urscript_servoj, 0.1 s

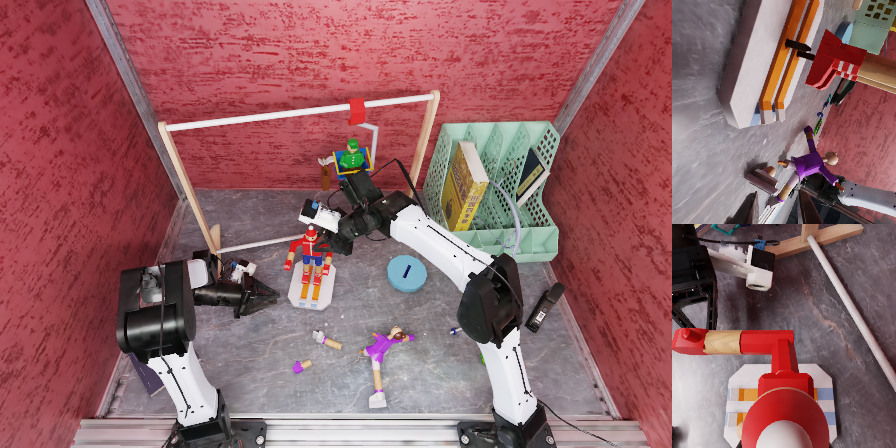R joints 38 127 120 -48 -31 -35, 391 102 192, 10 70 -71, 99 -14 0, 26. L joints 13 107 54 -43 64 -7, 304 217 72, 14 -89 -43, 29 -38 88, 23. Camera -119 73 890, 63 -1 -77, 0 -100 2
servoj([0.6547, 2.2132, 2.0962, -0.8312, -0.5330, -0.6104]) # right
rq_move(183) # right
servoj([0.2248, 1.8743, 0.9462, -0.7438, 1.1155, -0.1163]) # left
rq_move(190) # left

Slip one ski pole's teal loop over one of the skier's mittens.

servoj([0.6566, 2.2092, 2.0616, -0.8016, -0.5308, -0.6120]) # right
rq_move(255) # right
servoj([0.2248, 1.8745, 0.9462, -0.7438, 1.1155, -0.1146]) # left
rq_move(192) # left
